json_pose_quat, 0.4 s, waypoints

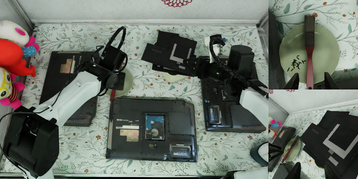R 434 -202 169, 64 63 -44, 36 -76 -54, 38. L 409 85 83, 38 -10 -92, -22 -98 1, 40. Camera 54 23 821, 39 -2 -92, -5 -100 0
{"right": {"position": [0.434, -0.202, 0.169], "rotation": [0.345, -0.848, -0.051, -0.399], "gripper": 0.038}, "left": {"position": [0.409, 0.085, 0.083], "rotation": [0.028, 0.974, -0.106, 0.198], "gripper": 0.040}}

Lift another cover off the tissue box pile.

{"right": {"position": [0.500, -0.263, 0.146], "rotation": [0.508, -0.831, 0.081, -0.209]}, "left": {"position": [0.414, 0.087, 0.084], "rotation": [0.027, 0.973, -0.098, 0.206], "gripper": 0.042}}
